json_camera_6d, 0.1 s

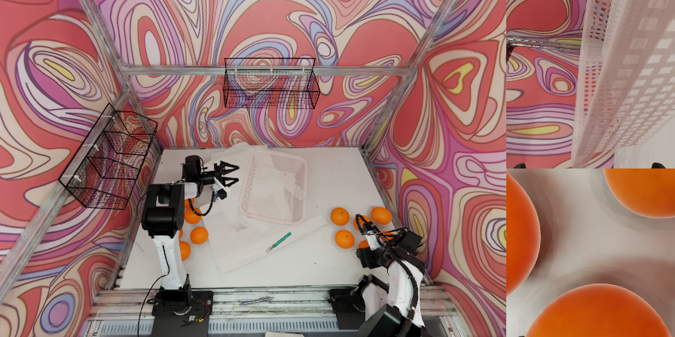R 441 319 833, 2 20 98, 97 -25 3, 75. L -75 25 935, 96 -13 23, -7 73 68, 69. Camera 881, 0 -63 -77
{"right": {"position": [0.441, 0.319, 0.833], "rotation": [-0.248, -0.947, 0.202, 0.968, -0.247, 0.033], "gripper": 0.075}, "left": {"position": [-0.075, 0.025, 0.935], "rotation": [0.256, 0.672, -0.695, -0.067, 0.730, 0.681], "gripper": 0.069}}

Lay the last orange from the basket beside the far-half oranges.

{"right": {"position": [0.429, 0.309, 0.806], "rotation": [-0.255, -0.942, 0.219, 0.967, -0.244, 0.078], "gripper": 0.076}, "left": {"position": [-0.075, 0.023, 0.935], "rotation": [0.259, 0.671, -0.694, -0.074, 0.731, 0.679], "gripper": 0.062}}
